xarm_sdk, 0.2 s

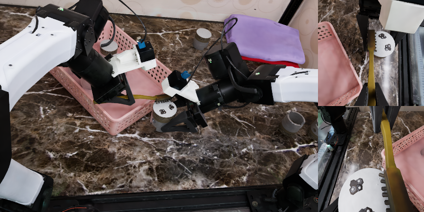R 179 12 130, -5 81 -58, 100 4 -3, 55. L 192 102 181, -1 -67 -74, -98 -13 14, 10. Camera -251 195 703, 61 -23 -76, -13 -97 19
right.set_servo_cartesian([179.0, 11.9, 129.7, -176.9, -54.2, 89.8])
right.set_gripper_position(526)
left.set_servo_cartesian([192.0, 102.3, 181.2, 169.5, -41.3, -75.3])
left.set_gripper_position(93)

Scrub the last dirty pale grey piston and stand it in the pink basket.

right.set_servo_cartesian([193.9, 9.7, 136.4, -179.5, -56.2, 90.5])
right.set_gripper_position(133)
left.set_servo_cartesian([193.2, 111.8, 172.9, 168.3, -39.6, -73.6])
left.set_gripper_position(0)
